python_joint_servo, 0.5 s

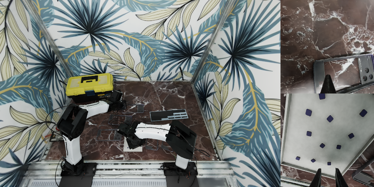R joints 63 101 62 -52 2 40, 133 -37 33, 0 0 -100, 40 -92 0, 23. L joints -29 114 72 -10 1 -31, 435 62 44, 51 -31 -80, -7 -94 32, 0. Camera -110 -61 878, 62 -1 -78, -1 -100 0
right.servo_j([1.106, 1.756, 1.089, -0.905, 0.027, 0.703])
right.gripper.move(0.023)
left.servo_j([-0.504, 1.995, 1.257, -0.180, 0.015, -0.539])
left.gripper.move(0.000)

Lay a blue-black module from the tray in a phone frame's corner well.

right.servo_j([1.107, 1.759, 1.092, -0.913, 0.018, 0.703])
right.gripper.move(0.022)
left.servo_j([-0.508, 2.021, 1.280, -0.213, -0.010, -0.535])
